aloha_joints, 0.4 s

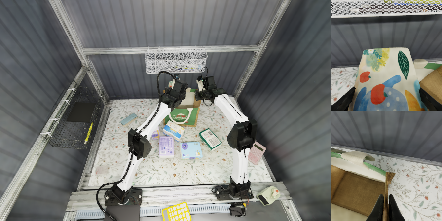R joints 12 123 120 -40 2 1, 574 -180 225, 70 14 -70, 18 -98 -1, 6. L joints -38 134 143 -39 -30 -16, 548 -12 299, 89 -6 -45, -8 -100 -1, 79. Camera -101 66 903, 62 -1 -78, -4 -100 -1
[-0.665, 2.347, 2.496, -0.687, -0.520, -0.278, 0.87, 0.216, 2.154, 2.090, -0.706, 0.029, 0.025, 0.07]

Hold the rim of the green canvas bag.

[-0.664, 2.333, 2.462, -0.646, -0.513, -0.275, 0.41, 0.216, 2.154, 2.090, -0.706, 0.029, 0.025, 0.01]
